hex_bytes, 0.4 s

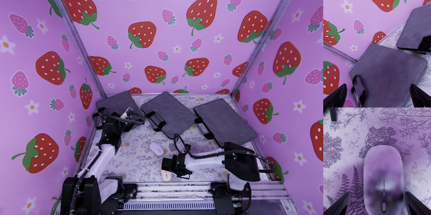R 122 855 275, 16 87 46, 93 2 -36, 81. L -238 677 493, 0 36 93, 77 60 -23, 92. Camera 879, -1 77 64, 100 1 0

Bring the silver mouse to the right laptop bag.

8017FC8087FF7EB7FE24380080080080080080000A
